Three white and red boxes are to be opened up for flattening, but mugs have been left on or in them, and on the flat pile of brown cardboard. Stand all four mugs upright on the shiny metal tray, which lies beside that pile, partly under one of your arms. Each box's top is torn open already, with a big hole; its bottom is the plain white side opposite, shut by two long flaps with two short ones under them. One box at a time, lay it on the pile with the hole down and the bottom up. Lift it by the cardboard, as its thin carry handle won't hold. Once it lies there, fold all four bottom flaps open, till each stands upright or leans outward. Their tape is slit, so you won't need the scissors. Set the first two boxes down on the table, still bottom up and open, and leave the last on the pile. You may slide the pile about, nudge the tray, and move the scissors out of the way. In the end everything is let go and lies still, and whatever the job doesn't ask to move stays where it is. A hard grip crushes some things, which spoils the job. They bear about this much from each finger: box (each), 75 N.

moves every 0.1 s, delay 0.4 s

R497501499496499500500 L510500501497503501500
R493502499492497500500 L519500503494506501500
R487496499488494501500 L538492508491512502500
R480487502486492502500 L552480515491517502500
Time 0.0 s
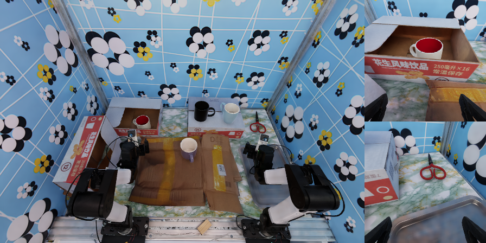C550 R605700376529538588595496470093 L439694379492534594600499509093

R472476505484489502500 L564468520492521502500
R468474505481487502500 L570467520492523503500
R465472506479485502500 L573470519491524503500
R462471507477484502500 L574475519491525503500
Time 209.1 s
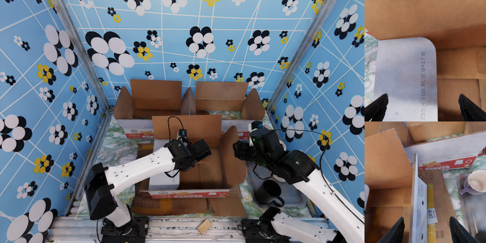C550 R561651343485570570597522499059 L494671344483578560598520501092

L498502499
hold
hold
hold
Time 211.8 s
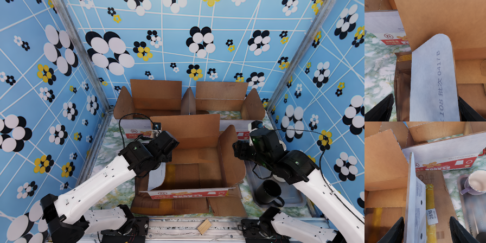C550 R561651343485569570597523499059 L471656344499573568600500502074

L493501500507515479500
L494501502506509485500
L491501504505503490500
L499497504506504494500
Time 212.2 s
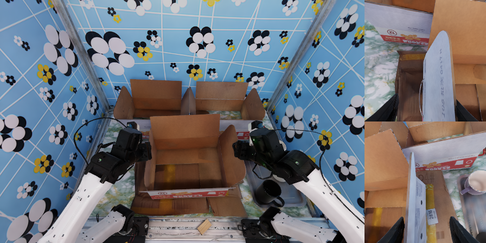C550 R561651343485569570597523499059 L456657343514571569597477504062

L504494504507505496500
L508492504507506497500
L508491504507506498500
L507492504506506498500
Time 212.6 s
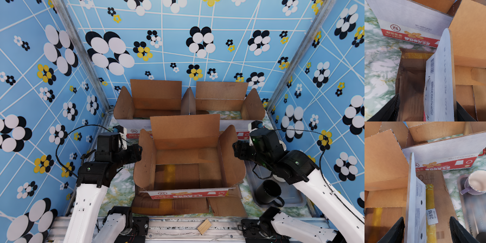C550 R561651343485569570597523499059 L449660342519569569594467507061

L507492504506505498500
L505493504505504498500
L504495503504503499500
L502497502502502499500
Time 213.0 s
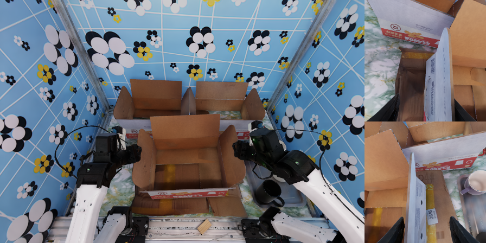C550 R561651343485569570597523499059 L450659342521568570594466505061

hold
hold
hold
hold
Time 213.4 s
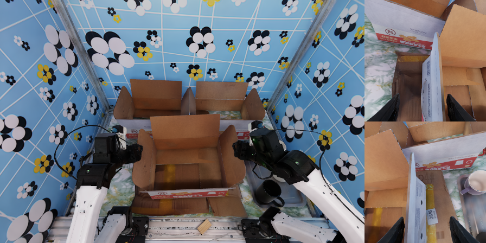C550 R561651343485569570597523499059 L451658343524565572594465500061

R503492495499500499500 L499495495498500500500
R506485489497500497500 L498489490496500500500
R508471484496501497500 L497476484495500500500
R510464481495501496500 L498465481496501500500
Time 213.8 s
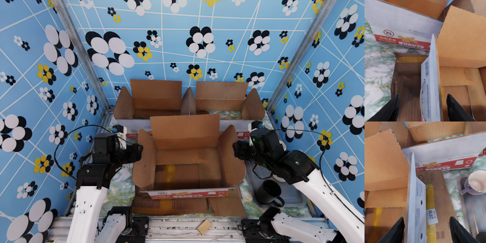C550 R561651343485569570597523499059 L451657343525564572593464499061

R515467484497499494500 L496463483497501502500
R520475488499498492500 L494467485497501504500
R537485491500494485517 L486472491498500513512
R550486495502491480517 L478473496499499522512
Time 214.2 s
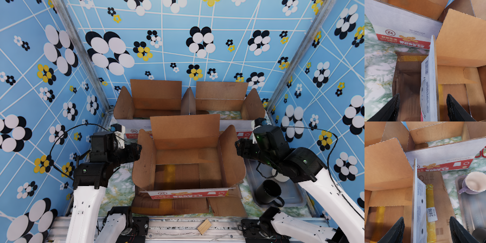C550 R562641340485569570597523499059 L450651341525565572593464500061

R557485496503490479522 L473472499500498528521
R552482494505487481513 L469470500501498531515
R540485495504492487511 L478473500502499524514
R530490498503498493505 L487478501502499515507
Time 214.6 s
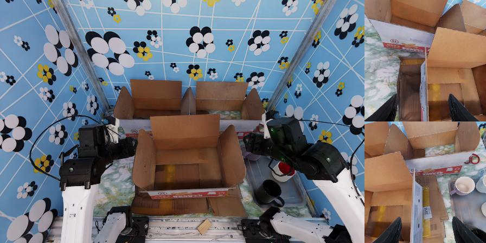C550 R573632339493569572599514496075 L448638340520565574596472498072

R510495500501496497500 L494488499501500508500
R499498500500495499500 L496495498499499505500
R493498500500494500500 L497499497499499504500
R493499500500494500500 L497499497499498503500
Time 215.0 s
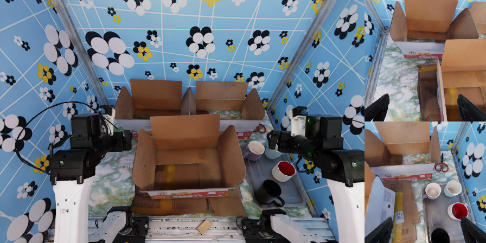C550 R592627339506566575600500492090 L442629341506564577600493498090

R494500500500495500500 L497498498
R494500500500495501500 L497498498
R495500500500496501500 L498498498
R497500501
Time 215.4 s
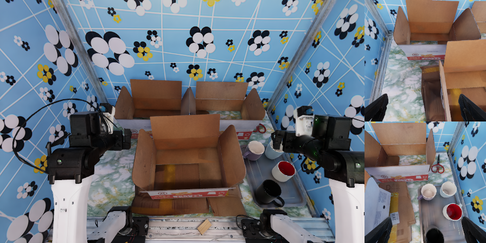C550 R595626338508565575600498492092 L441627341504564577600497497092

hold
hold
hold
hold
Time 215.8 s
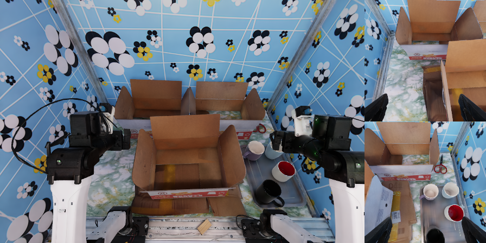C550 R593626338504566575600498496092 L441627341502564577600499498092

hold
hold
hold
hold
